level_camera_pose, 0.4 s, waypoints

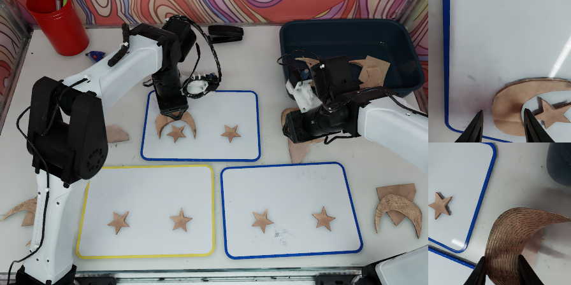R 178 648 358, -27 91 33, 93 16 32, 36. L -108 687 441, 1 100 6, 25 6 -97, 45. Camera 718, -1 89 45, 100 1 0
R545662339473591533593516532036 L473672360501600506525506403045

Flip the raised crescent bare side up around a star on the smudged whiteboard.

R535655340449583522586547522026 L474659359526594522520517404044
